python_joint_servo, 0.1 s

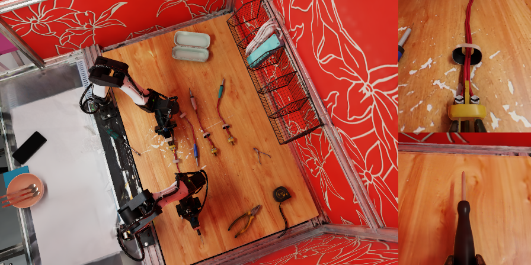R joints 16 97 45 -54 48 110, 225 -371 47, 3 -77 -64, -100 -4 1, 18. L joints -35 108 39 19 44 41, 237 -5 21, -1 -85 -53, -100 3 -4, 14. Camera 246 -350 1400, 9 24 -97, 94 -33 1
right.servo_j([0.281, 1.693, 0.782, -0.942, 0.846, 1.919])
right.gripper.move(0.018)
left.servo_j([-0.606, 1.881, 0.683, 0.339, 0.768, 0.712])
left.gripper.move(0.014)

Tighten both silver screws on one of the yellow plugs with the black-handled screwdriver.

right.servo_j([0.521, 1.419, 0.840, -1.277, 0.713, 1.789])
right.gripper.move(0.004)
left.servo_j([-0.649, 1.772, 0.669, 0.262, 0.630, 0.818])
left.gripper.move(0.008)
